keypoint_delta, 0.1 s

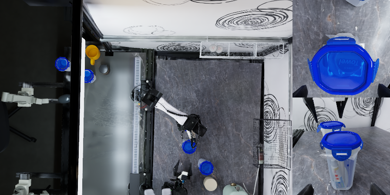R 217 1895 -375, 24 6 97, 97 1 -24, 73. L 235 1846 -121, 9 99 -5, -97 7 -24, 94. Camera 2016, -1 100 2, 100 1 0

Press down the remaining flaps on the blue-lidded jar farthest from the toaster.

R500500500504500499496499501 L504511494488499506497504508
